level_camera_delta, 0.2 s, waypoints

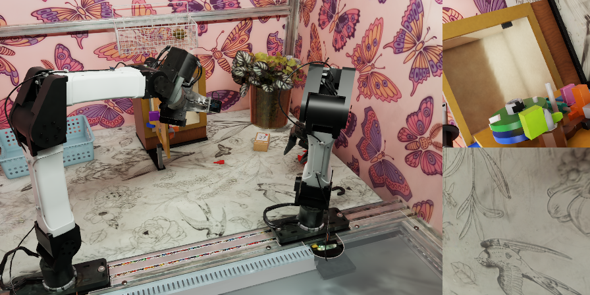R 212 612 994, -41 89 21, 88 45 -17, 52. L -115 450 1003, 2 53 85, -19 83 -52, 82. Camera 715, 0 51 86, 100 0 0

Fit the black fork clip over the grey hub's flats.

R532507485481520492501 L500499500499500500501
